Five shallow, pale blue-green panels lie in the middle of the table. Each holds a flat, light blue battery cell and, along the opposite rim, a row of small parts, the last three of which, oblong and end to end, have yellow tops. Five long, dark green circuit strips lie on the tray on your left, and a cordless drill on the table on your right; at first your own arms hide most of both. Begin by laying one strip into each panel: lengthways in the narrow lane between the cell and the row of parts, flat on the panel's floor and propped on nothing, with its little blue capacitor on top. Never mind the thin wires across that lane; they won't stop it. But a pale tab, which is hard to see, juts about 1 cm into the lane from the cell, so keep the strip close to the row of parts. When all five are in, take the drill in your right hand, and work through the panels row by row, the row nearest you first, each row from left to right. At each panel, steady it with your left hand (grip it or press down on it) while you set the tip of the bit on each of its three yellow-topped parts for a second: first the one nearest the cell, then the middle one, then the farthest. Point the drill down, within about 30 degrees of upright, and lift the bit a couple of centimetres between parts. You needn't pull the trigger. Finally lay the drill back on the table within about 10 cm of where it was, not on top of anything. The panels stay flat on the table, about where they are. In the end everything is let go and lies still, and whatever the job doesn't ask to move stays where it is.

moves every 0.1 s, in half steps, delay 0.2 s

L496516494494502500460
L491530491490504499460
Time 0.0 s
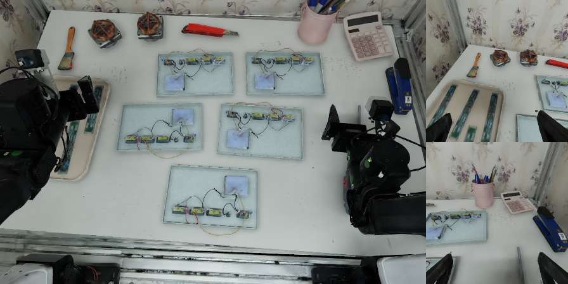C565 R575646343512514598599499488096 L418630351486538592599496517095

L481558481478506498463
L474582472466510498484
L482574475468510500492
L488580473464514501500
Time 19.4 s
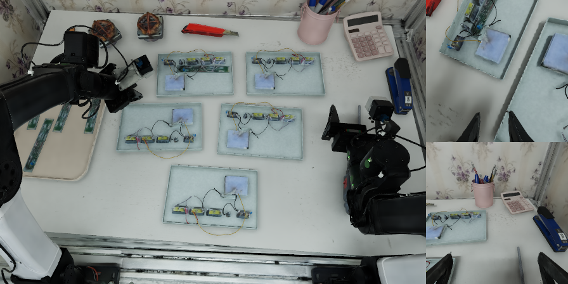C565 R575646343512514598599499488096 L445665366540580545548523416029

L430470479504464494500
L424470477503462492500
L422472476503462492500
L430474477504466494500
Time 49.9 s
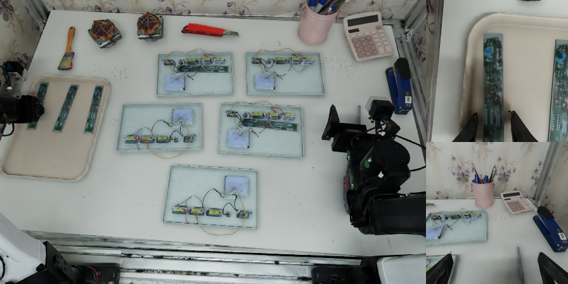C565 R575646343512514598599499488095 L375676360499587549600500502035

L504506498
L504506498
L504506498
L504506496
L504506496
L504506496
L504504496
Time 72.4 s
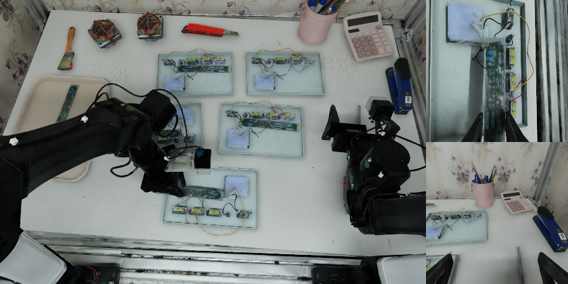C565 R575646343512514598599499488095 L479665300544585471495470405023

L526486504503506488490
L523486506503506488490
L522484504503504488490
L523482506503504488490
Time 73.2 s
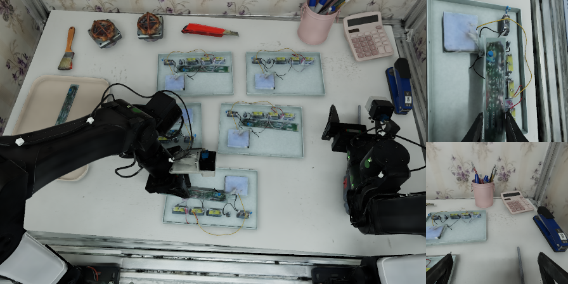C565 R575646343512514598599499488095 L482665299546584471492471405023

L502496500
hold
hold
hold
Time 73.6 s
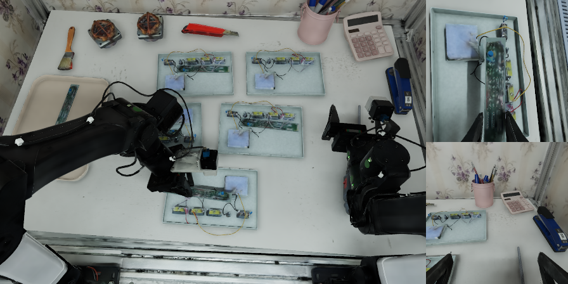C565 R575646343512514598599499488095 L484664299548582470489472405023

L504508496502494502490
L511518489502492504490
L511528485500492504490
L507532483500492506490
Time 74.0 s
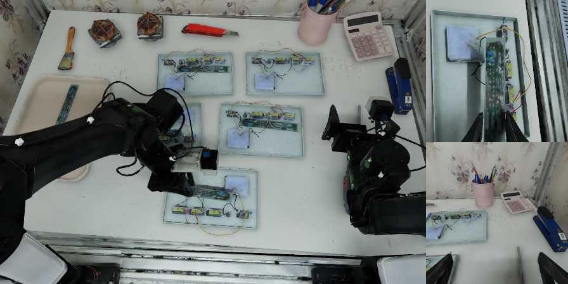C565 R575646343512514598599499488095 L484664299549582471489473404023

L500534494500492504490
L496534498500492504490
L494534500500494506490
L492534499498494506490
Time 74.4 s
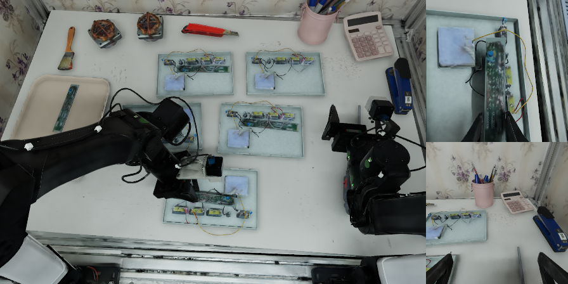C565 R575646343512514598599499488095 L486667297549582472489474404023

L492536497497496508490
L490532495497496508490
L489530491497496508490
L487528485498496506490
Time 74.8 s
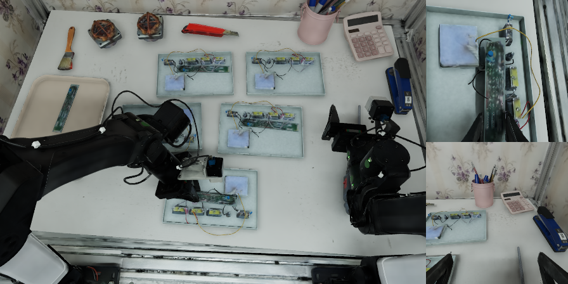C565 R575646343512514598599499488095 L487670298550582473490474404023

L487526485497496508490
L489520489499496508490
L492514495498496506490
L490514495498496506490
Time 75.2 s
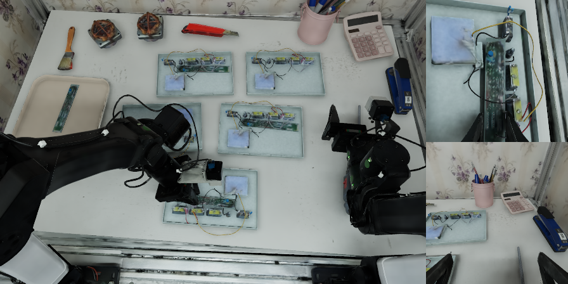C565 R575646343512514598599499488095 L487672297550582472490474404023

L490514495498496506490
L487514493499496508490
L490512495498496506490
L492508499498498506490
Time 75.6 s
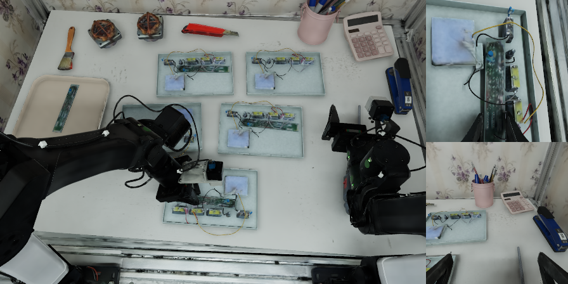C565 R575646343512514598599499488095 L487673297550582473491474404023

L496504500
hold
hold
hold
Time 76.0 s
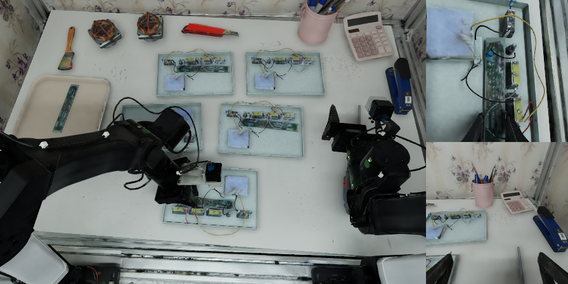C565 R575646343512514598599499488095 L486674296548583473492473404023

hold
hold
hold
hold
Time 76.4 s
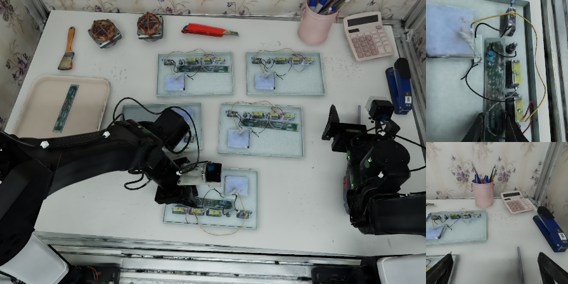C565 R575646343512514598599499488095 L485674296548584473493473404023

L502498502
L502498502
L502498502
L502498502502500498514
L502498502502500498507
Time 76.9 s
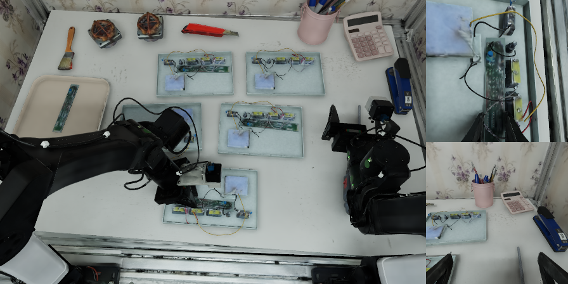C565 R575646343512514598599499488095 L485674296547584472493472404023

hold
hold
hold
hold
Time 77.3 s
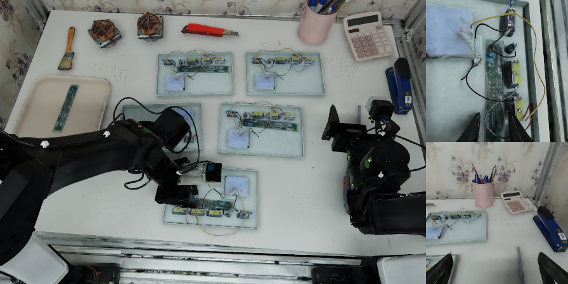C565 R575646343512514598599499488095 L485674296548583472493472404029

hold
L500488502
L498478504
L499454510
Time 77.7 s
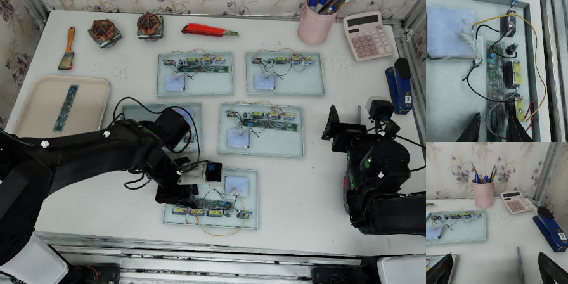C565 R575646343512514598599499488095 L486674297548583473492473404029

L501432518
L484416527502498500500
L458414531502496500500
L428442533500486500500
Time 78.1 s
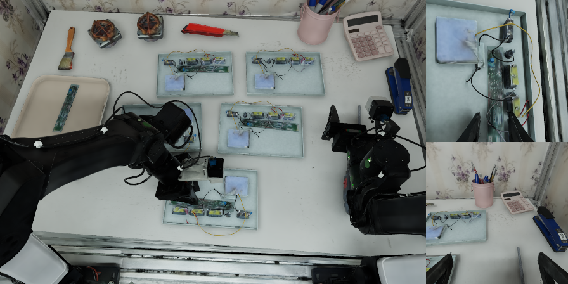C565 R575646343512514598599499488095 L487669298548583473492473404029

L414466534500478500500
L426484523500480500500
L426494523502476500500
L426496525504472500500
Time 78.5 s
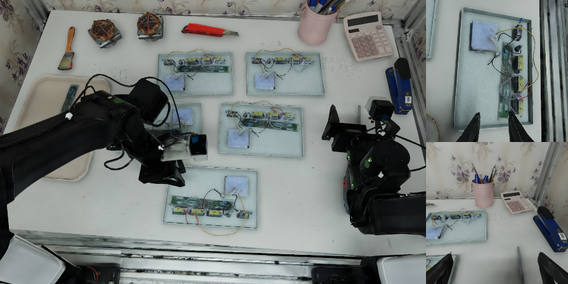C565 R575646343512514598599499488095 L478660306552583480502475403029

L432496527506474500500
L433494537508470499500
L431496541510466499500
L440498534508470499500
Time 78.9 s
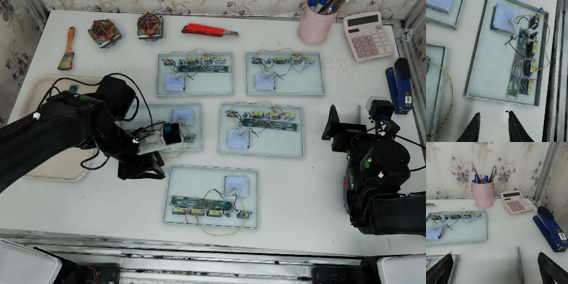C565 R575646343512514598599499488095 L467660310554583488517476404029

L437496537510466499500
L435494541510464499500
L444496534508468499500
L439496539508466501500
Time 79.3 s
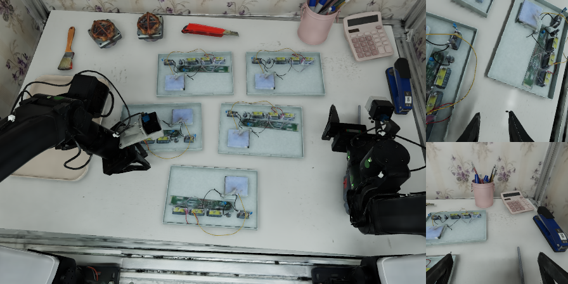C565 R575646343512514598599499488095 L457660316555583501532479408029

L435496541510462501500
L444496532508468501500
L439494537508464503500
L435494541510460503500
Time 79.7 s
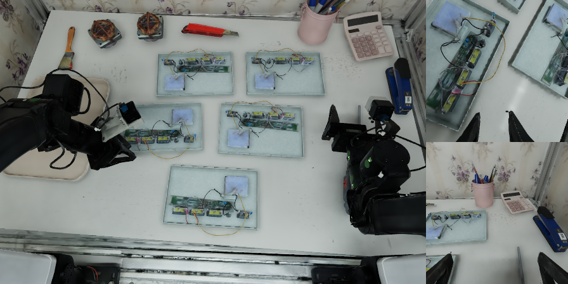C565 R575646343512514598599499488095 L448660322554583513549482414029

L444496534508466503500
L439496539508462503500
L433494543510460503500
L442496534508466503500
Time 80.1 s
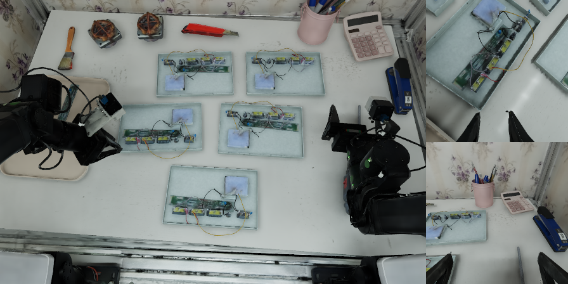C565 R575646343512514598599499488095 L439660327549584524563485424029

L435496537508462503500
L431496541508460505500
L439496537508464503500
L433498541508462505500
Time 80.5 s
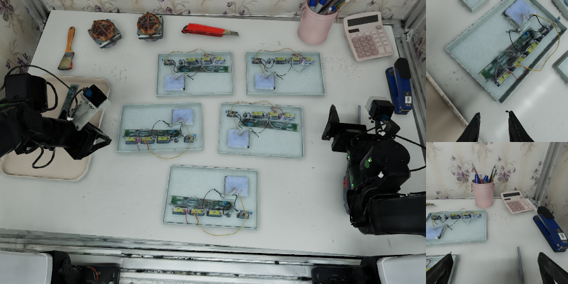C565 R575646343512514598599499488095 L431660332543583534575488435029

L427498545508460505500
L433500539506464506500
L425502544506462506500
L419498550509460507500
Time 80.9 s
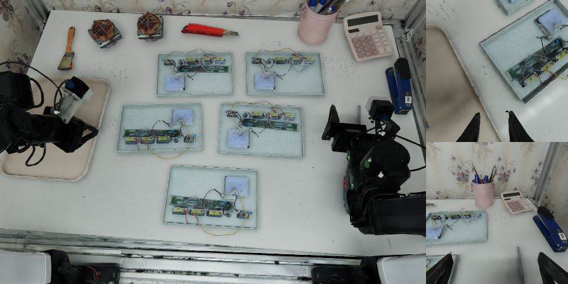C565 R575646343512514598599499488095 L422660337534583544586491449029

L423494550509462507500
L418494556511462507500
L418496556511464507500
L418500554511464507500
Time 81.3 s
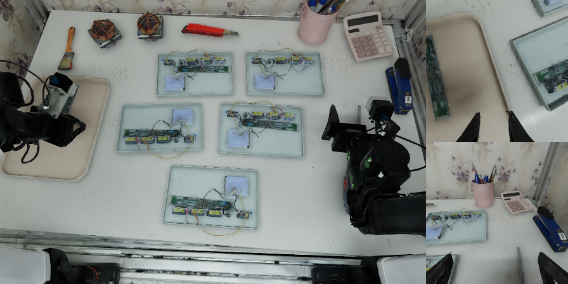C565 R575646343512514598599499488095 L413662342524584549593493465029

L437496543509474507500
L447496538509478507500
L450498536509482507500
L450502534508484505500
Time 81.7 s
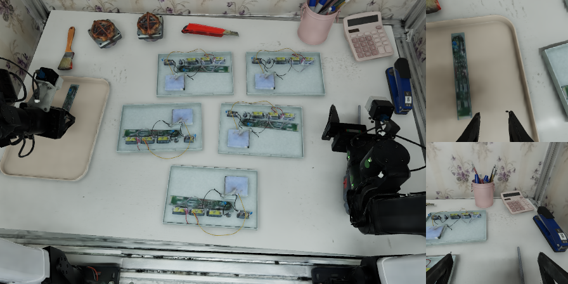C565 R575646343512514598599499488095 L405663347516583553597496478029

L452502530506486506500
L458498529508488505500
L460494527508488505500
L462494527508490505500
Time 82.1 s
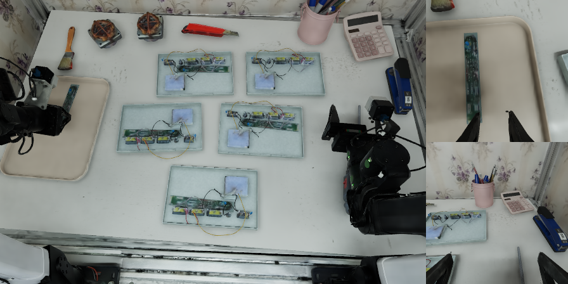C565 R575646343512514598599499488095 L401665349512583554598497483029

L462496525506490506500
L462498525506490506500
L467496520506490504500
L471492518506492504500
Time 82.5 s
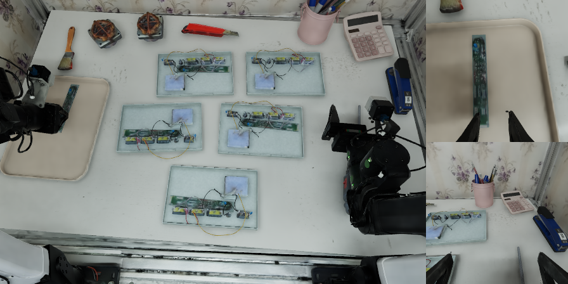C565 R575646343512514598599499488095 L398666351510583555599498485029

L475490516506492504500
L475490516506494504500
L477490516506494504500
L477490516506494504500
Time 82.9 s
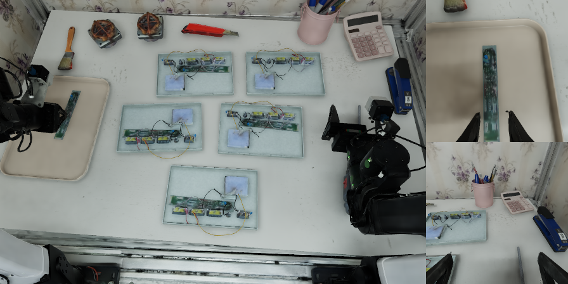C565 R575646343512514598599499488095 L397667352509583555599498487029

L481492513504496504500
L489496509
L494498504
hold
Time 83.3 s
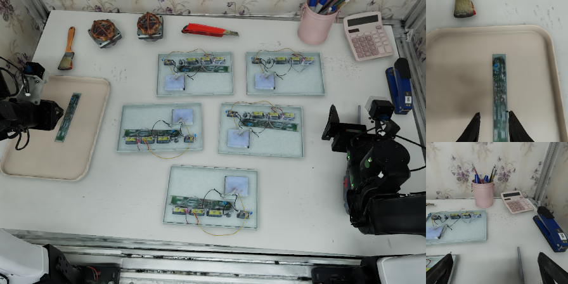C565 R575646343512514598599499488095 L395666353507582557599499489029

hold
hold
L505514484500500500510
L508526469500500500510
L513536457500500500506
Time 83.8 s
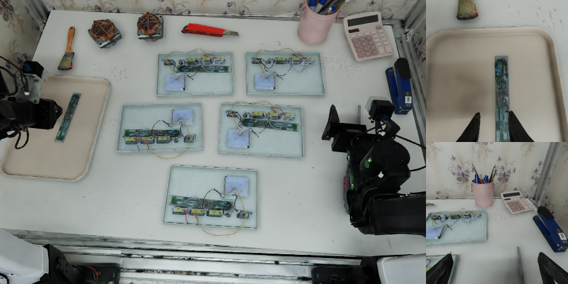C565 R575646343512514598599499488095 L394665354506582557599500489031

L515534455
L512516467502502502500
L507496485506502504500
L504496494506502504500
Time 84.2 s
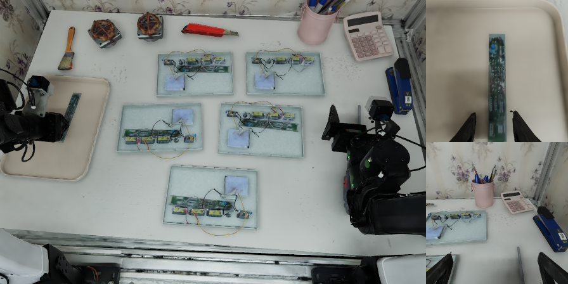C565 R575646343512514598599499488095 L396673348507584554600498490039

L504502496506502504500
L504510494
L505510492
L505514488500502500500
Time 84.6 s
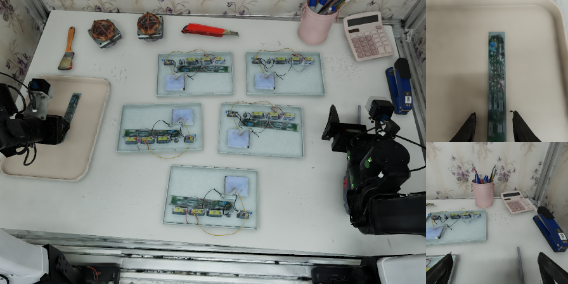C565 R575646343512514598599499488095 L396673347506582556600499490039

L507520483496502498500
L509526479492502499500
L511524479492502499500
L511520481494502498500
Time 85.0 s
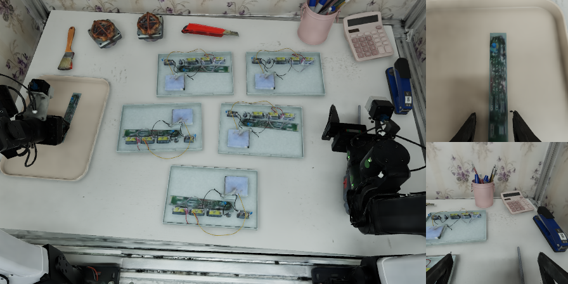C565 R575646343512514598599499488095 L395674348505582558600500491039

L511516481
L511516483
L511514483
L509514485
L509512487
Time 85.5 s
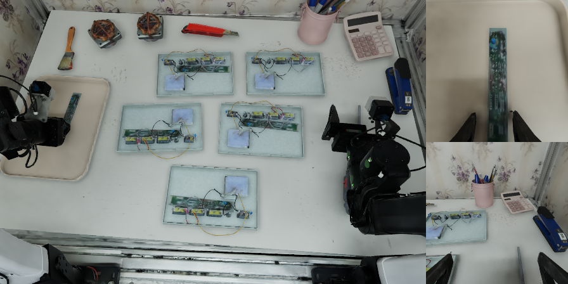C565 R575646343512514598599499488095 L396675347506582557600500491039

L507508491
L507508491
L507508489
L507508489
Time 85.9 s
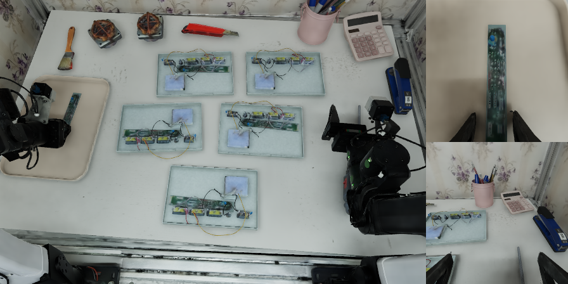C565 R575646343512514598599499488095 L396676346506582557600500491039

L507506489
L507506489
R488502505494502502460 L507506489496502498476
R477502510488502505460 L507506491496502498476
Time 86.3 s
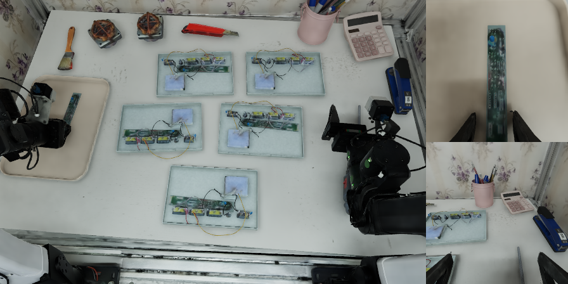C565 R575646343512514598599499488095 L396676347505582557600500490039

R463502515482504507464 L506474496498502498487
R463502519479508510484 L504444498498502498493
R467516514473510510491 L502420502500500498493
R467528512465512513500 L497426514506500502493
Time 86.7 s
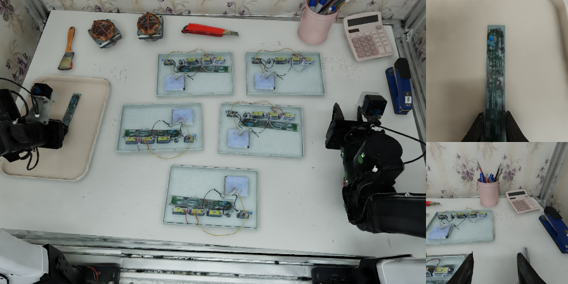C565 R570645345510517598599500490045 L396676345506583556599500490023

R463532511461514515500 L492438527512500503490
R459526513459514517500 L490454529512500503490
R461526511457516517500 L488460531514500505490
R466528506457516517500 L501430538517502507490
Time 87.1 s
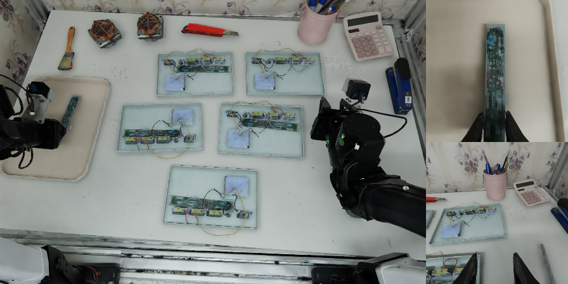C565 R561646348510530595599505488040 L398671342508586551599496490023

R468534500457516515500 L515402541519502509490
R481540493463514511500 L515404539519502507490
R481542493463512509500 L538430527515504509490
R480534495465512511500 L555462518511504509490
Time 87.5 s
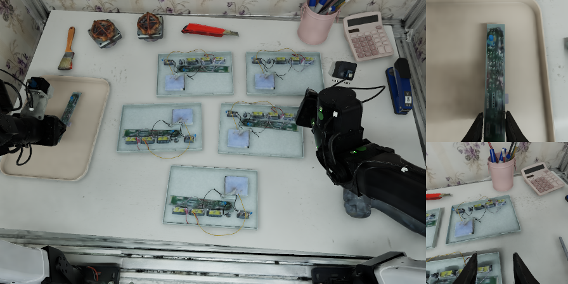C565 R554645352510545589598512483040 L400665343509585552599498488023

R478524500471510510500 L557478512507504510490
R474520500471510512500 L563480511509506509490
R472524498469510514500 L561480514511506511490
R472522498471508512500 L551480514511504511490
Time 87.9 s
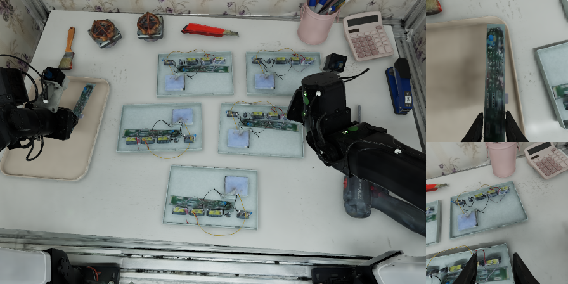C565 R550647353510557581596515477040 L411661344510584553598501480023

R468520496471506514500 L559478518515506513490
R466522495469506516500 L560476522517506515490
R470520496471506514500 L552476522517504513490
R466520496471506516500 L558474526519506513490
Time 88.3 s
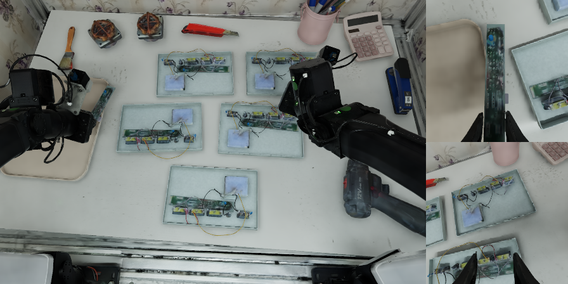C565 R545648355509567574594519472040 L422661343510585552596506473023

R466522495469506516500 L560474526519506513490
R468520494473506514500 L552474526519504511490
R466520495471506516500 L562474526521506511490
R464520495469506516500 L566476527521506511490
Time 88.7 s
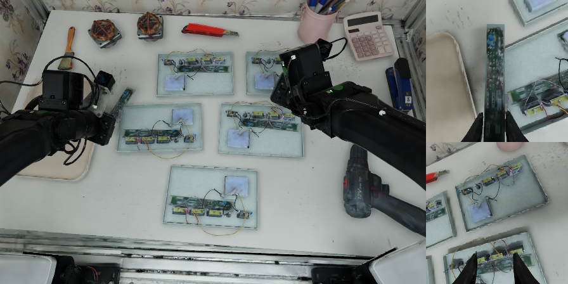C565 R540649357504575566591524467040 L434661343509585552593512464023

R468518494473506514500 L556476528521504509490
R466518495471506516500 L564478529519506509490
R463520491469506518500 L568480531519506511490
R465518493473504516500 L561478536519504509490
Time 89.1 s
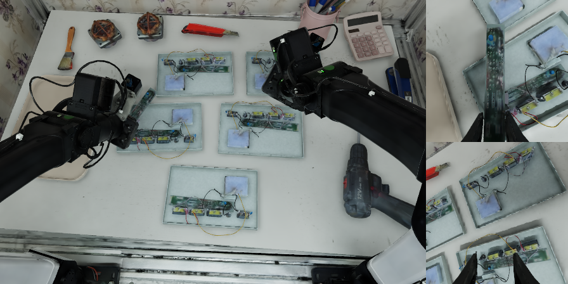C565 R535649359499581559588528462040 L445661342510583554588518456023

R465518493473504516500 L573472537523508506490
R463518491471504518500 L575468541525508506490
R466516495473504516500 L567468541524504504490
R462518495471506518500 L577468538522506504490
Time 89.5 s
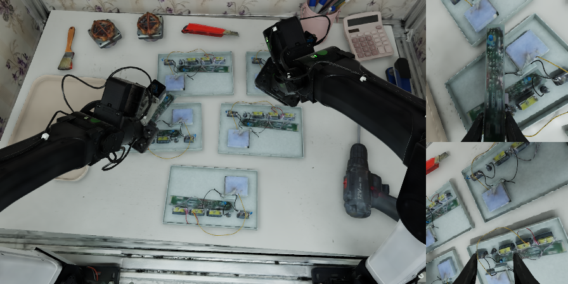C565 R529650361492586551584533457040 L456662341509583555583525449023

R460518495471506518500 L579468538522506504490
R463518493473506516500 L571470537522504502490
R461520493473506516500 L577474532522504502490
R461518491473504516500 L571476533520502501490
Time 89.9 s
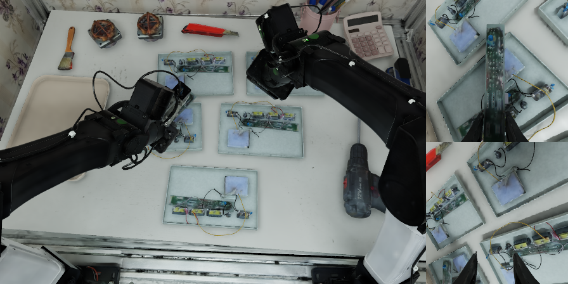C565 R523650363484589543580537452040 L468662342510581558577531444023

R460516495473504516500 L571474537520502501490
R471516488479502512500 L553472534520500497490
R475516486481502509500 L545474533518498497490
R477516484480502507500 L540476531516496495490
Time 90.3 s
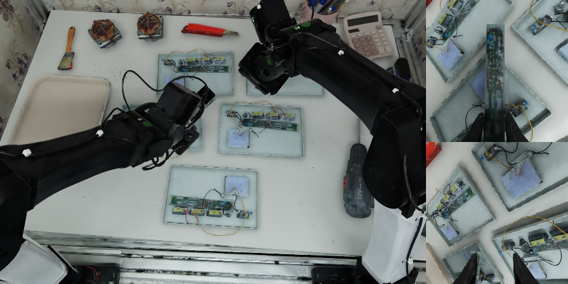C565 R517651366477590536575540447040 L478662342510580559571536440023

R475516490482502507500 L545478533516496495490
R477516490484502507500 L544478527514496495490
R481516487484502505500 L536478525514496495490
R483514489486502503500 L532478526514494495490
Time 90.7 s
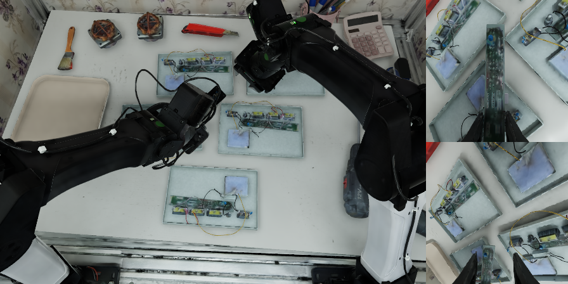C565 R514651366473591532572542444040 L483662343510579561570538439023

R483514491486500503500 L528480526514494495490
R483514489486500503500 L530482524512494495490
R485516489486500503500 L530482524512496495490
R489516489488500501500 L524480524512496493490
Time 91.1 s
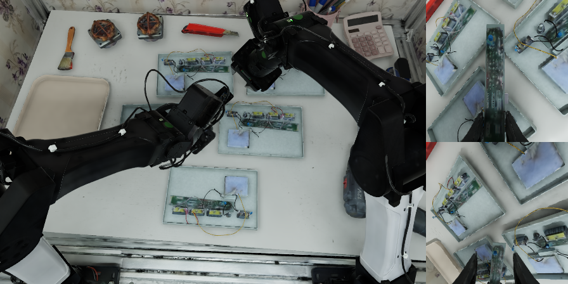C565 R512651367470590531570542442040 L486662343511578562569539439023

R493514486490500499500 L518480525512494493490
R495514486490500499500 L514480523512494493490
R495512486492500499500 L514480523512494493490
R497512486492500499500 L514480523512494493490
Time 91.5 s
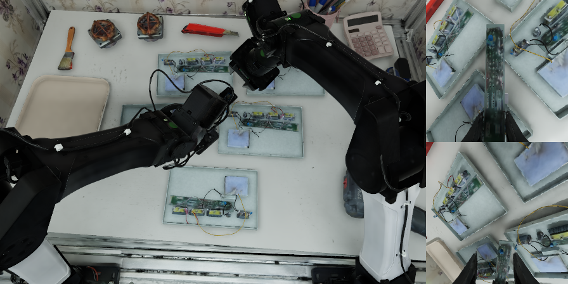C565 R511652367469590529569543441040 L488662343511578562568540439023

R497512488492500497500 L514480523512494493490
R497512488492498497500 L514480523510494493490
R499510492494498498500 L511484517508496495490
R502506494 L507490510506498496504
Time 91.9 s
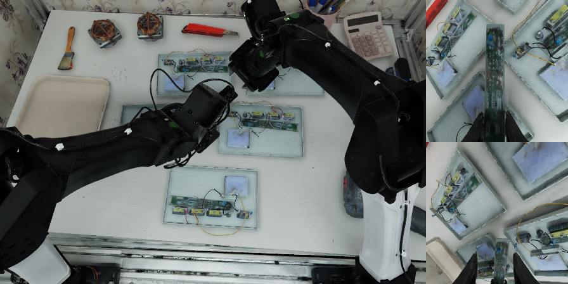C565 R510652366469591527569541440040 L489661345510576564570540440023

L502498502
L500502498500500500490
L498504496
L498506496
